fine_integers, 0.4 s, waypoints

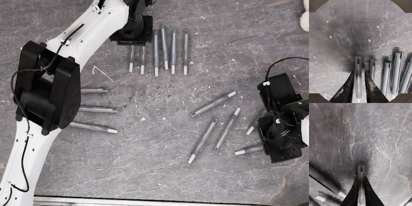R 187 -270 14, 2 -10 -100, -98 -21 0, 13. L 473 60 17, 18 -1 -98, -6 -100 0, 25. Camera 6 13 838, 33 -1 -94, -2 -100 0
18749,-27028,1353,23933,-19329,1190,1287,47332,5961,1664,31234,-914,2812,2480

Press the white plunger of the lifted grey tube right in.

18651,-26978,2967,23926,-19318,1178,0,47348,5876,9985,31037,-811,3468,2470
